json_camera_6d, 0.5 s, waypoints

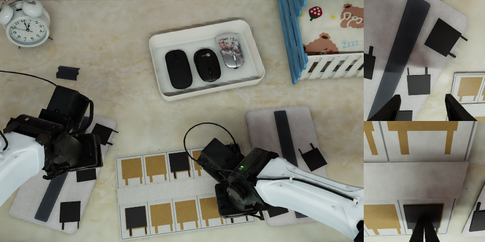R 121 188 844, 2 42 91, 99 -12 4, 0. L -218 84 841, 4 25 97, 99 -16 0, 58. Camera 868, 1 -39 -92
{"right": {"position": [0.121, 0.188, 0.844], "rotation": [-0.128, -0.897, 0.422, 0.992, -0.124, 0.037], "gripper": 0.000}, "left": {"position": [-0.218, 0.084, 0.841], "rotation": [-0.156, -0.955, 0.250, 0.987, -0.160, 0.004], "gripper": 0.058}}

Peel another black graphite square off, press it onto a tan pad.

{"right": {"position": [0.094, 0.159, 0.803], "rotation": [-0.166, -0.951, 0.262, 0.974, -0.117, 0.195], "gripper": 0.000}, "left": {"position": [-0.218, 0.086, 0.844], "rotation": [-0.156, -0.952, 0.264, 0.987, -0.160, 0.007], "gripper": 0.058}}
